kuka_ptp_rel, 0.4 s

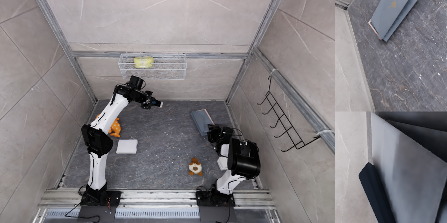R joints -14 96 28 42 -27 79, 404 -333 76, 88 24 -40, -40 -7 -91, 54. L joints -22 122 130 -60 35 91, 449 13 275, 24 -73 -64, -71 31 -63, 0. Camera -141 -40 894, 65 -1 -76, 0 -100 1

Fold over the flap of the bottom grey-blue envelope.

R: PTP_REL {A1 1.07, A2 -0.28, A3 6.00, A4 -14.66, A5 3.33, A6 -3.02}
R: GRIP(54.9)
